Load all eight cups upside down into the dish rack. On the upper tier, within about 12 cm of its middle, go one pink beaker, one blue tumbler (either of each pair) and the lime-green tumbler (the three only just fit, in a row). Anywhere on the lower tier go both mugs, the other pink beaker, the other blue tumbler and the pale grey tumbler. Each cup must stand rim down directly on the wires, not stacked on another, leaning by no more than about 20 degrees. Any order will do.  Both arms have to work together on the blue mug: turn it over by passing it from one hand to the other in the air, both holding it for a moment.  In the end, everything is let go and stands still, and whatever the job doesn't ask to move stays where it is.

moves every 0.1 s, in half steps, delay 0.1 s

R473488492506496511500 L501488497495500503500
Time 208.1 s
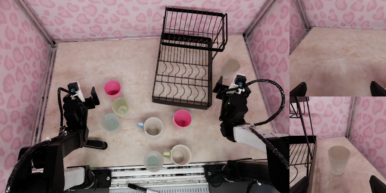C567 R597677346532517593595492469091 L427688337484535592598498518091

R446478483510492519500 L502476495491498505500
R432470477516490526500 L503464496489498506500
R431460471519492531500 L510450497489496508500
R438460467519494535500 L520452496484496508500
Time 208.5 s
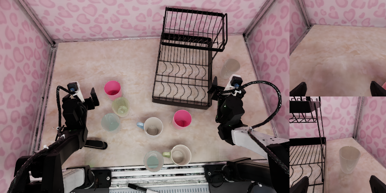C567 R587674344522514596597502477091 L427685336483539591598500519091

R447464469516496535500 L523466488481496508500
R448464466515494537500 L531474477476494506500
R449466463513494538500 L541480467472492503500
R455470467511494533500 L541480467476492501500
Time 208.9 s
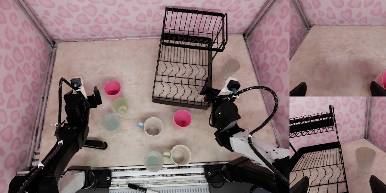C567 R577668340514510599597518484091 L433680334483545588598504517091

R456466464510494536500 L546482462478492500500
R454466461509492538500 L547492455477492499500
R462470466507492535500 L542496460480494497500
R463466463506492537500 L544494463482496496500
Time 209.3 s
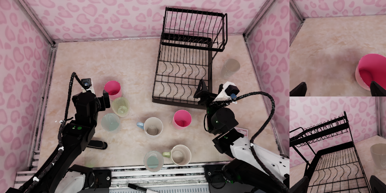C567 R567662334505505600593536494091 L443679329484555582599507514091

R461466460504490538500 L547494464483498493500
R466470466503492532500 L542490473488500495500
R465462464505490536500 L543488475490504494500
R464458462503488539500 L544488477488504495500
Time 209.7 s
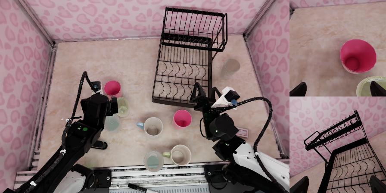C567 R559657328495502600585552503091 L452681323489564576599506510091

R470460468503490532500 L536484483493504495500
R472450467502488538500 L537480480493508495500
R467444463501486540500 L533484472490512494500
R473452471502488533500 L528482476493510495500
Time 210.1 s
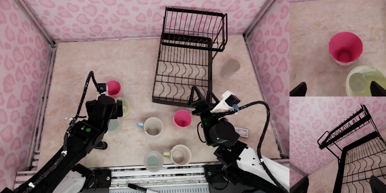C567 R553653323487500599576564511091 L458682320493568573600505504091

R473446467501486536500 L528474467492516493500
R472446463498484539500 L526468459492520493500
R477452469499488532500 L521470466495518494500
R477442465496486536500 L517470459493522495500
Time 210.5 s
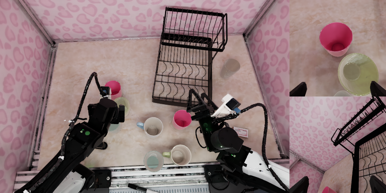C567 R547647316476496597562576518091 L461681315500572569600503497091

R476440463494484537500 L512472453490524498500
R480448466495486530500 L511474460491522500500
R482442462494486532500 L506470456489524501500
R480442458493484533500 L502472452483528502500
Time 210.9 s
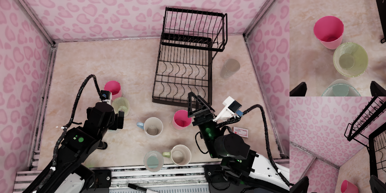C567 R542639310467492594545586523091 L463679308508576565599501486091

R483446464493486531500 L499476455486524503500
R487440462493484531500 L495478451484524504500
R492444463493486529500 L493486447482524505500
R490442460493484529500 L490488447480524506500
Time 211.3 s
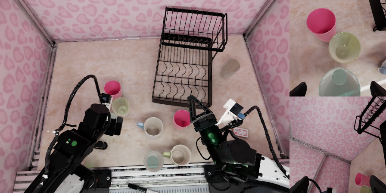C567 R538632304459490591531592524091 L463677302514580558597501476091

R498456474493490522500 L493486461486518503500
R500462479493494517500 L494488467488516504500
R500468482494494514500 L493492470490516503500
R500464479495494516500 L494490471492514502500
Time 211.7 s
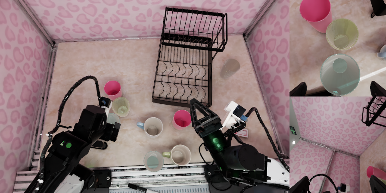C567 R536626299453488588518595523091 L461678296516586549595501468091

R502464483497494515500 L494488476494512501500
R504468486496496514500 L496486480496512500500
R505468488497496511500 L496486484496510500500
R505468488497496511500 L497484486498508501500
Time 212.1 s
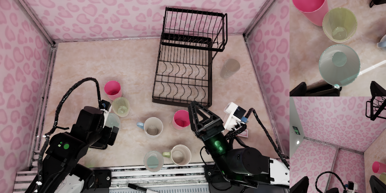C567 R535623296451487586512597522091 L459679293516588544593501464091

R504470486497496511500 L499484485498508501500
R505472488497496511500 L500484487498508501500
R507476492497498508500 L500482491499506498500
R507480496498500505500 L502480495
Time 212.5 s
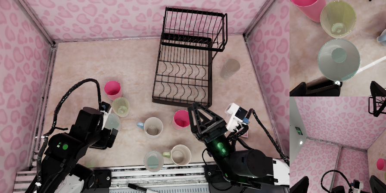C567 R535621295449486585508597521091 L459679291517590541592501461091

R508482498 L501480497
R508484498 L502480499
R508484498 L503480501
R508484498 L501484502
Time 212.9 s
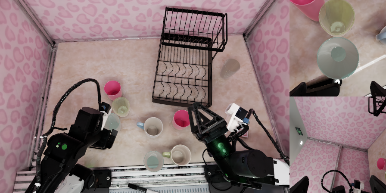C567 R535621295449486585508597521091 L459679291517590541592500461091

R508484498 L500492500
R504490500
hold
hold
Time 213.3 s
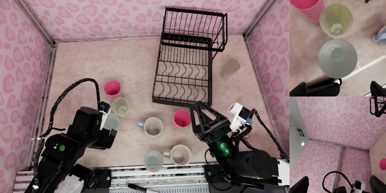C567 R536618294450485585506598521091 L459677291518589542592500460091

hold
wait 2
L505516513
L509534527
L514554536
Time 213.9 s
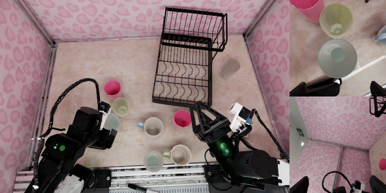C567 R536618294450485585506598521091 L460677292519588543592500460091

L515570537
L512558527
L511546526
L511534526506500499500
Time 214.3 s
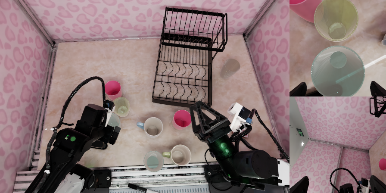C567 R536618294450485585506598521091 L461686296518590540592500460091

L509536522
L507540517
L505536513
L504532512
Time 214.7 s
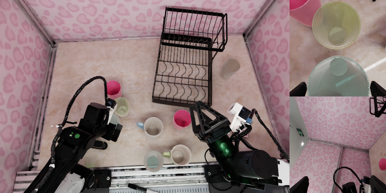C567 R536618294450485585506598521091 L462689299518589542592500460091

L502530508
L501530506
L500532504
L502534504
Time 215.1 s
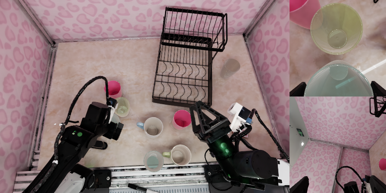C567 R536618294450485585506598521091 L463691300519589542592500460091

L501530502
L499526498
L496520497
L497520495
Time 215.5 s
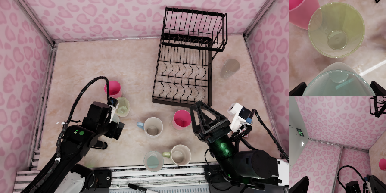C567 R536618294450485585506598521091 L463692301519588543592500460091

L497520495
L497520495
L497518495
L498510496
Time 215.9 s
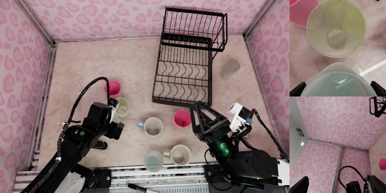C567 R536618294450485585507598521091 L463694300518589542592500460091

L500504500
hold
hold
hold
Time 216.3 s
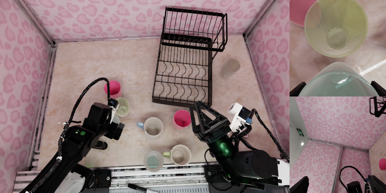C567 R536618294450485585507598521091 L463695301518589542592500460091

hold
L499502498500500500460
L499502498500500500460
L499500498500500500460
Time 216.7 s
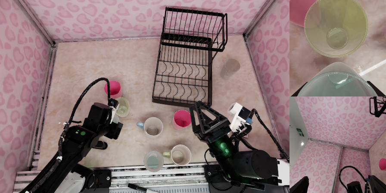C567 R536618294450485585507598521091 L463695301518589542592500460077

L499500498500500500460
L499500498500500500460
L499480498
L499462498
L501440493503498494490
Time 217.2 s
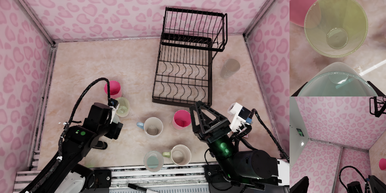C567 R536618294450485585506598521091 L463695300518589541592500460077

L504418491510498485490
L510420485519494472490
L514432479524492460490
L520454474525494453490
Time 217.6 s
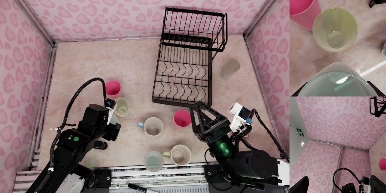C567 R536618294450485585506598521091 L464684298525584549592496461077

L520474469521494450490
L529476478523498449490
L536464488528500447490
L540452495532502445490
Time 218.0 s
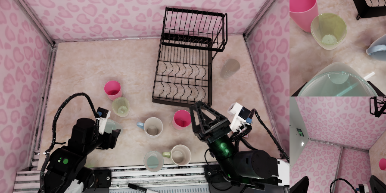C567 R536618294450485585506598521091 L465685292539571558591480463077

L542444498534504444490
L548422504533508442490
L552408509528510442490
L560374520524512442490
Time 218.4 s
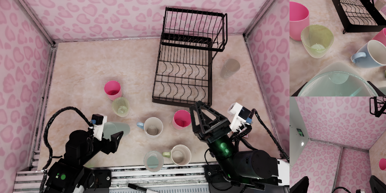C567 R536618294450485585506598521091 L470680290555552566583463459077

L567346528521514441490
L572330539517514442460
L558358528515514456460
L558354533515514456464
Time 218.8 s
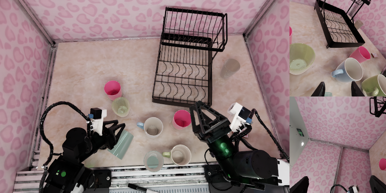C567 R536618294450485585506598521091 L478665295568536564571446455026

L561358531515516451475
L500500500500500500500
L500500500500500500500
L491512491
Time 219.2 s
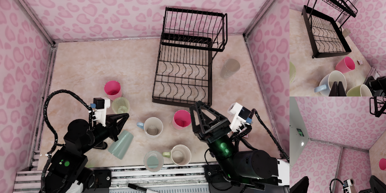C567 R536618294450485585506598521091 L482661297572532562566440455000

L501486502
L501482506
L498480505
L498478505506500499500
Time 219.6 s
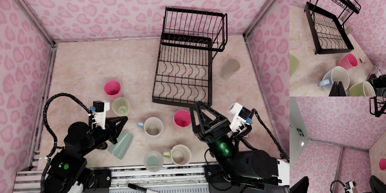C567 R536618294450485585506598521091 L482662297572532562566439455000

L498478505506500499500
L502478504506500499540
L502478504506500499540
L501482502506500499540
L499490503504500500540
L499496503502500499540
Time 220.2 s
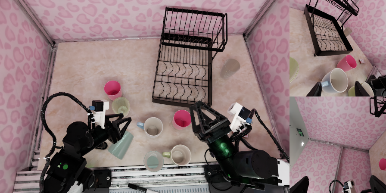C567 R536618294450485585506598521091 L482659297572531562565440454056

L500496500502500499525
L500496500502500499509
hold
hold
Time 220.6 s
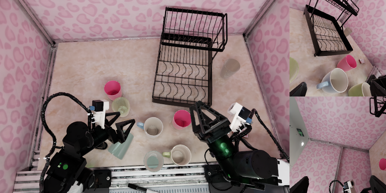C567 R536618294450485585506598521091 L482659297572531562565440454090

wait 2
R491510500506496486500 L503506501494502510500
R480520501512490471500 L506514499487504518500
R473530501516486458500 L506524499478506527500
R469538501520484449500 L504540495472506533500
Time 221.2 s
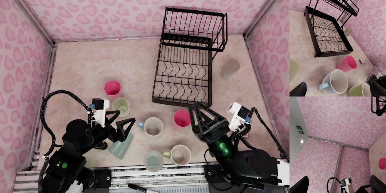C567 R534619295446486583512596524091 L483657298571534561568443454090

R464544496520480444500 L501552488469506536500
R464546496521478441500 L499556485469506539500
R464548496521478441500 L495554482469506539500
R467548497521478441500 L493552483470506541500
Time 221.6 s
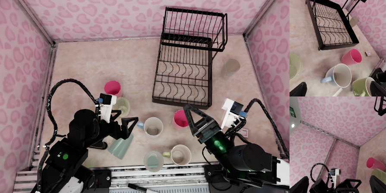C567 R530624295437493577532588535091 L484660299566552554575449458090

R470544495522476443500 L490550481468506542500
R473544496522476443500 L489552479468506542500
R476544497523476445500 L487548475468506542500
R478544496523474445500 L484546474468506542500
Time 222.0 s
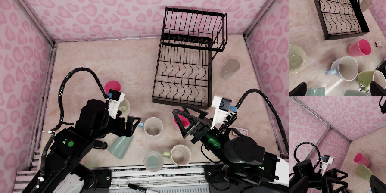C567 R526630296429504570549574546091 L485664299557569544581457461090

R480546497523474445500 L483546473466506543500
R485544497522474448500 L481544472466508543500
R487544498522472448500 L478544471464508544500
R490546498522472448500 L477542469464510544500
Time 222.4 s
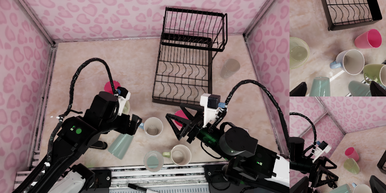C567 R524637297424516562560555558091 L486667299546582533586467462090

R494548501522470448500 L473542467463510542500
R496548500521470450500 L472540465463510542500
R500550500521468450500 L472540463463512542500
R500550500521468450500 L471538461463512542500
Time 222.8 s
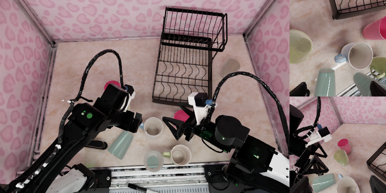C567 R523645298422532554563535570091 L485670299533592520589476462090

R505546502523466454500 L468540460462514540500
R506548503521466455500 L463540460462514540500
R509550504521464455500 L463542460461514538500
R511550503521462453500 L462544459460514537500
